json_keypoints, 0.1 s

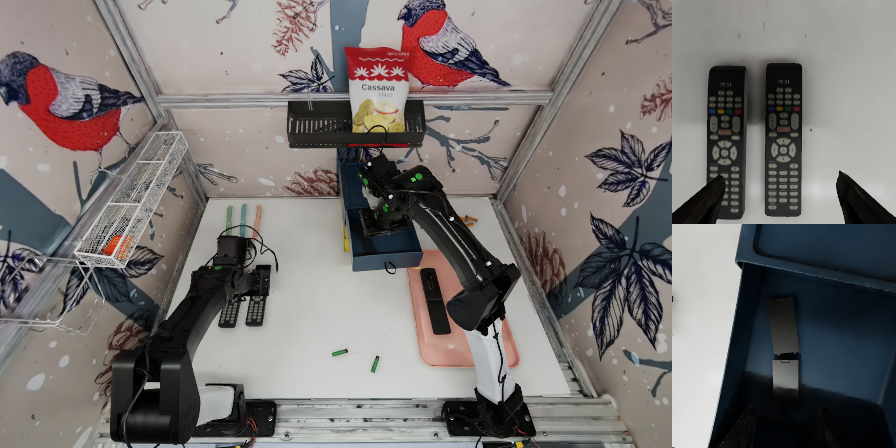R 388 -42 248, 32 16 -93, 28 -96 -7, 45. L 309 297 109, 45 0 -89, 0 -100 0, 80. Camera -116 53 880, 64 1 -77, 0 -100 -1
{"right": {"points": [350.3, -61.4, 360.5, 379.2, -11.1, 250.5, 397.8, -73.7, 246.2]}, "left": {"points": [255.7, 296.3, 216.1, 309.4, 246.6, 108.6, 309.6, 346.5, 108.9]}}

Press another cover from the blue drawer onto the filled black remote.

{"right": {"points": [358.8, -53.4, 342.3, 384.4, -6.5, 229.9, 403.5, -69.3, 227.3]}, "left": {"points": [255.7, 296.6, 216.0, 309.2, 246.8, 108.5, 309.6, 346.4, 108.7]}}
